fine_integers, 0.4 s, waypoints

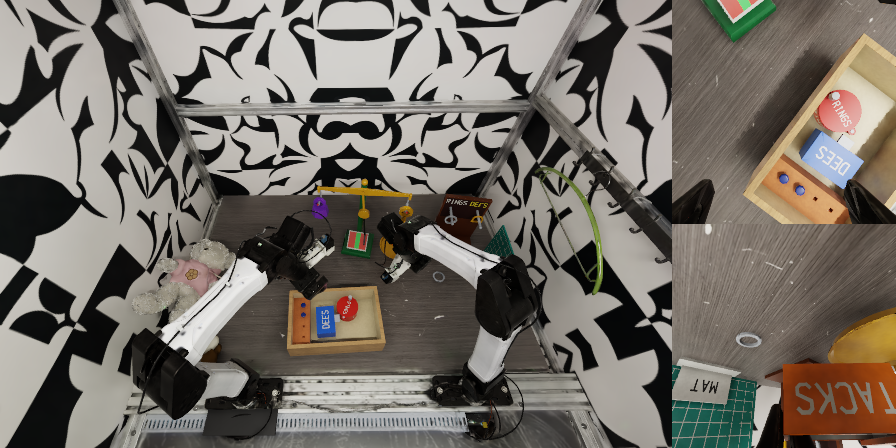R 348 -199 128, 29 -41 -86, 83 56 1, 2. L 253 125 203, 27 -34 -90, -77 -63 1, 88. Camera -123 63 903, 62 -1 -78, -1 -100 0
34774,-19856,12762,12425,23442,-3194,246,25293,12455,20346,26073,-12310,5976,8824

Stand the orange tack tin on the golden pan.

36910,-18931,12459,11900,23328,-3289,0,25302,12469,20344,26082,-12311,5979,8860
